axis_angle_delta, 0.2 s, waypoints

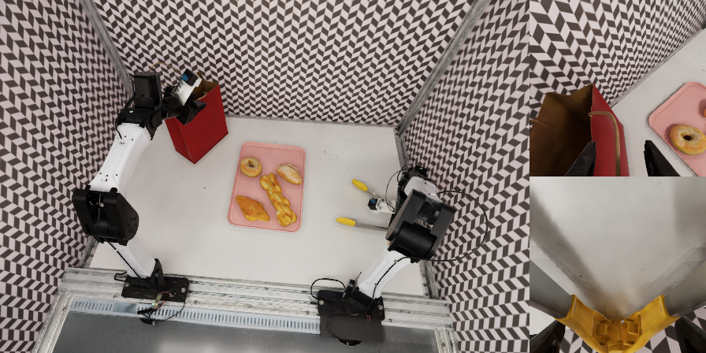R 277 -501 31, -14 -29 -95, 92 -38 -2, 94. L 507 213 327, 76 -47 -45, -61 -76 -22, 40. Camera -130 -41 975, 51 3 -86, 8 -100 1

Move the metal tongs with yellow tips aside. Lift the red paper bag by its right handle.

right position: -0.3 -0.1 -0.5; rotation: 0.03 -0.70 -0.72 0.7
left position: 0.2 0.2 0.2; rotation: -0.32 -0.11 0.94 1.3; gripper: 4.0
